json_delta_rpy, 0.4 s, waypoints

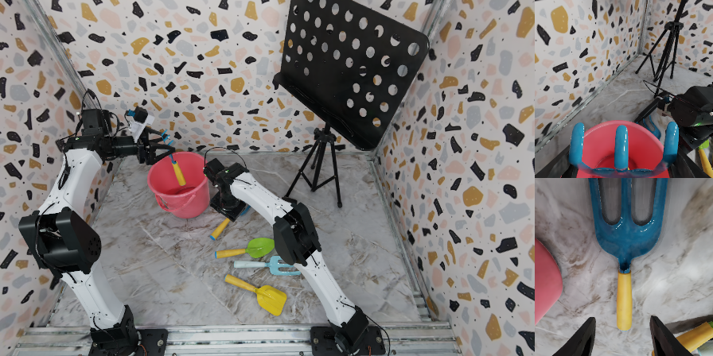R 377 59 75, 10 18 -98, -53 -83 -20, 50. L 480 225 317, 45 -84 -31, -86 -49 8, 73. Camera -134 -67 881, 64 -2 -76, -1 -100 1

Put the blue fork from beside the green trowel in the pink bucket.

{"right": {"position": {"x": 0.4, "y": 0.3, "z": 0.1}, "rotation": {"roll": 0.1, "pitch": -0.1, "yaw": 0.0}, "grip": 0.54}, "left": {"position": {"x": 2.4, "y": -8.2, "z": -32.8}, "rotation": {"roll": 2.4, "pitch": 3.1, "yaw": -0.8}, "grip": 0.35}}
